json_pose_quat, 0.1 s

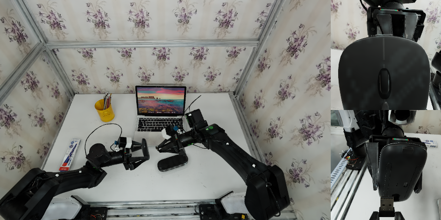R 203 -39 230, -17 92 -34, 98 17 -4, 13. L 205 30 198, 17 -98 3, -98 -17 10, 56. Camera -130 -41 876, 64 -2 -77, -3 -100 1
{"right": {"position": [0.203, -0.039, 0.230], "rotation": [0.450, -0.533, -0.620, -0.359], "gripper": 0.013}, "left": {"position": [0.205, 0.030, 0.198], "rotation": [0.490, 0.553, -0.420, 0.527], "gripper": 0.056}}

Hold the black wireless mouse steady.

{"right": {"position": [0.208, -0.030, 0.227], "rotation": [0.442, -0.531, -0.623, -0.367], "gripper": 0.000}, "left": {"position": [0.197, 0.034, 0.226], "rotation": [0.494, 0.503, -0.413, 0.576], "gripper": 0.045}}
